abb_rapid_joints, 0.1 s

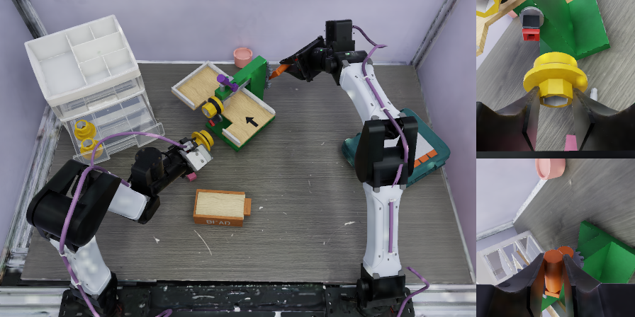R joints 7 135 123 -28 -20 65, 604 -142 160, 66 44 -61, -43 -45 -78, 18. L joints -24 103 28 65 17 36, 384 102 92, 74 -65 -18, -63 -57 -53, 33. Camera -153 4 980, 49 -1 -87, -1 -100 0
T_ROB_R: MoveAbsJ [6.8,135.4,122.6,-28.3,-20.5,64.8], vmax, fine, tool0;
T_ROB_R: g_MoveTo 17.8;
T_ROB_L: MoveAbsJ [-23.5,103.2,27.7,64.7,17.3,36.5], vmax, fine, tool0;
T_ROB_L: g_MoveTo 32.9;

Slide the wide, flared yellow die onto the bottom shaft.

T_ROB_R: g_MoveTo 5.1;
T_ROB_L: MoveAbsJ [-23.7,102.5,30.3,67.5,16.5,36.6], vmax, fine, tool0;
T_ROB_L: g_MoveTo 20.5;
